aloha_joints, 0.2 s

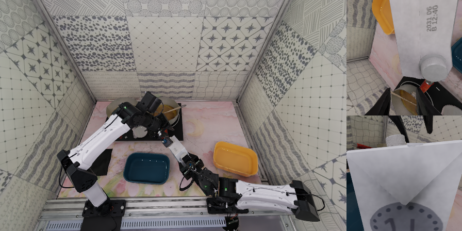R joints 76 40 17 10 43 -7, 175 -82 207, 83 53 -17, 55 -79 26, 49. L joints -43 98 109 -67 20 104, 262 -17 295, 14 -61 -78, -41 68 -61, 37. Camera -127 -21 890, 63 -2 -78, -2 -100 1
[-0.755, 1.708, 1.897, -1.175, 0.342, 1.808, 0.40, 1.326, 0.698, 0.305, 0.173, 0.743, -0.126, 0.53]

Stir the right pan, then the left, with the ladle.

[-0.718, 1.773, 1.776, -0.701, 0.144, 1.542, 0.41, 1.324, 0.703, 0.301, 0.147, 0.756, -0.123, 0.07]
